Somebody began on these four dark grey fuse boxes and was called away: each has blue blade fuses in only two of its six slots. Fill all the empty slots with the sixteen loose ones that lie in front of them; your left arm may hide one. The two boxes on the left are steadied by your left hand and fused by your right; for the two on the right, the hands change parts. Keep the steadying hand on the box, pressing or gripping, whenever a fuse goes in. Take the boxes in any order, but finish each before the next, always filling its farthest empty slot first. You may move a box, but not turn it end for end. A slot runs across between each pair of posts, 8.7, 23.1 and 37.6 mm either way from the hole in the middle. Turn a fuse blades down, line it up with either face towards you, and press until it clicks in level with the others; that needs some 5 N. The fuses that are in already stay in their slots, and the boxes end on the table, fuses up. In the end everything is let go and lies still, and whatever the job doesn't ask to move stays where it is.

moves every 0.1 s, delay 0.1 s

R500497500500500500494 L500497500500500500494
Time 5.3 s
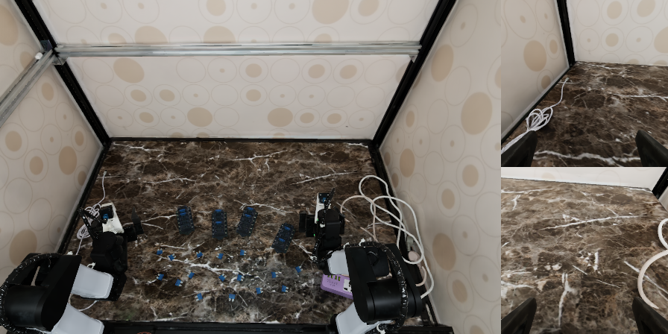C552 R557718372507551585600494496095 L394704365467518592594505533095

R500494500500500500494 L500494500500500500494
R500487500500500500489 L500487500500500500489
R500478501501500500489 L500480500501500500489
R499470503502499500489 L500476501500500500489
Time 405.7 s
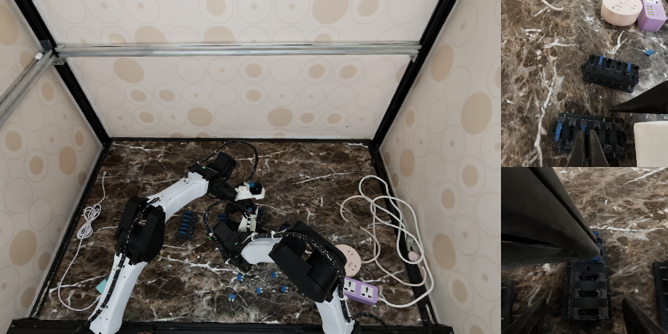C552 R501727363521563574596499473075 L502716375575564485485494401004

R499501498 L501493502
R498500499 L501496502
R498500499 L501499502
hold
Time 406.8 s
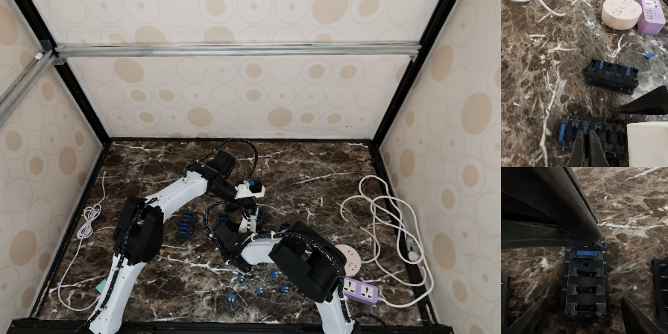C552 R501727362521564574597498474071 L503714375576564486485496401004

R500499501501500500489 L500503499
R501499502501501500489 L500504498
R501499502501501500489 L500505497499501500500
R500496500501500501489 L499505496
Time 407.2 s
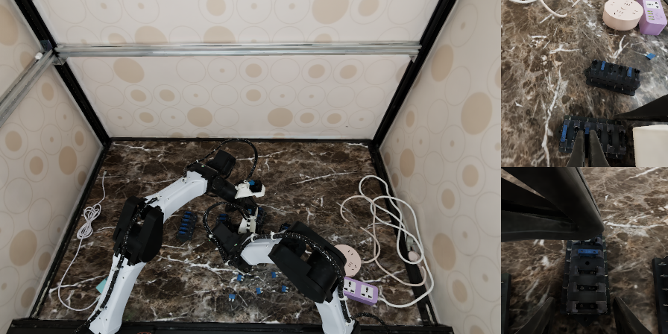C552 R501728362521564574597498474055 L503714376576563487485497401004

R499494498501499500489 L499506496
R498493494501498501489 L499506496
R496492490501497501489 L499506496
R495492486501495501494 L499506496
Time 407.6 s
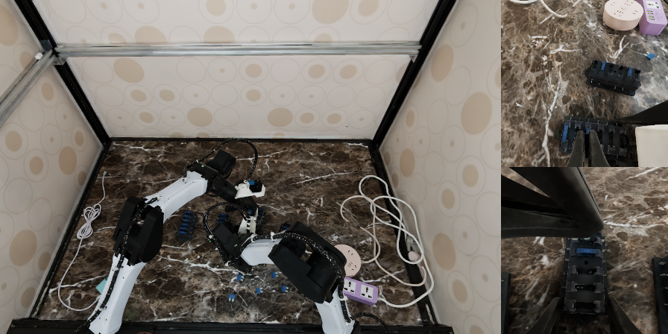C552 R501728361520564574597498475047 L503714376576563487485497401004

R494492486501495501494 L499506496
R494493488501495501494 L499506496
R494494490501495502504 L499505496
R495496493501496502500 L500503497
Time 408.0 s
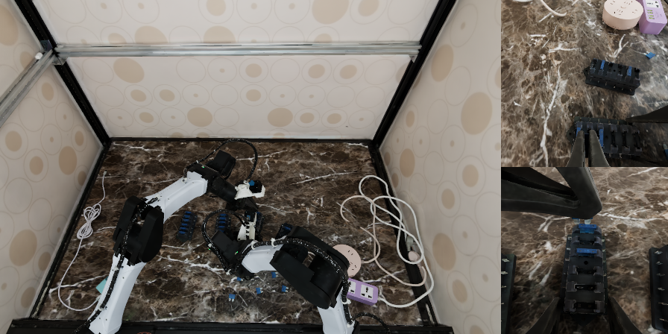C552 R500728356518564575598498479046 L503715375576564486485496401004

R496498496500497501500 L501502498
R496498498
R496498498
R496498498
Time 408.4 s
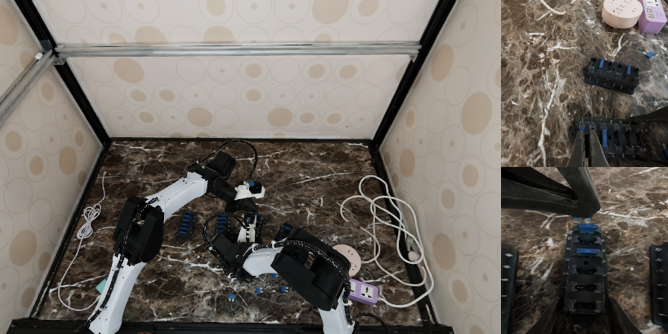C552 R500728355516563576598498480046 L503715375576564486485496401004

R496498499
R497498499
R497498499
R497498499
R497498499
R497498499
R498498499
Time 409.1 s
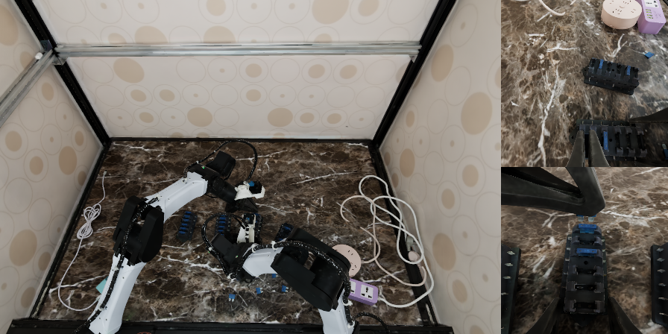C552 R499728355516564576598498481046 L503715375576563486485496401004

R499498500
R500498501
R501498501
R501498501
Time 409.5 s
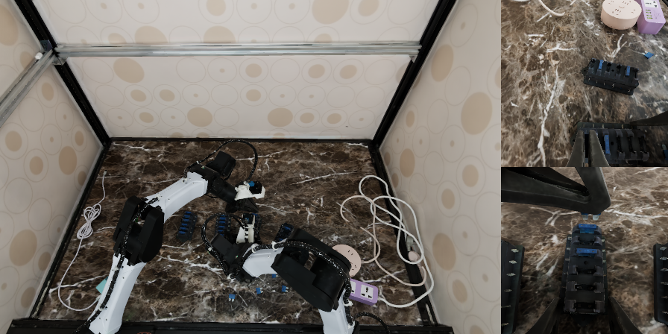C552 R499727355514564575598499482046 L503715375576563485485496401004

R501498501
R502499501
R502499501
R502499501
R502499501
L499502499
L499502499
L498503497500501500500
L498503496501501499500
L498503495502502499500
L498500495503502498500
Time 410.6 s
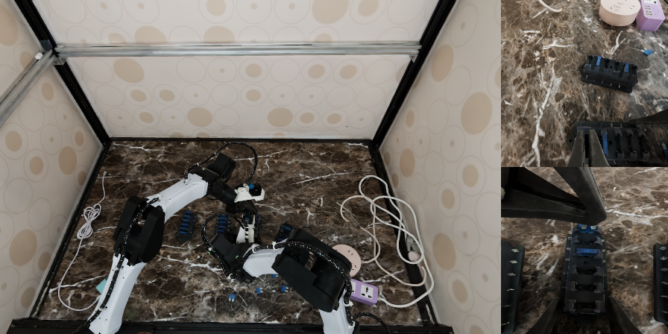C552 R499727355514564575598499482046 L502718373576564484484494401004

L500493498504502498500
L501490499504501497500
L501486501504501497500
L501485501504501498500
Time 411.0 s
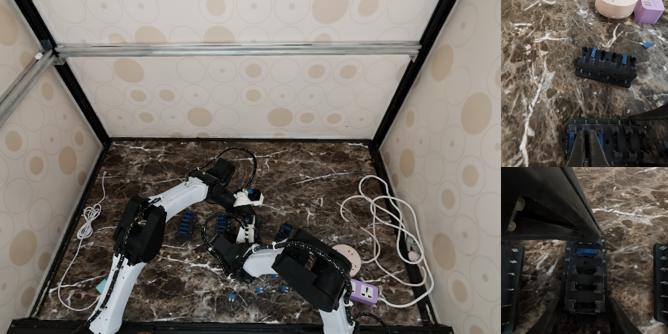C552 R499728355514565575598499482046 L502721372576563483482495402004

L500484501503500499500
L500485501503500499500
L500485501
L500485501
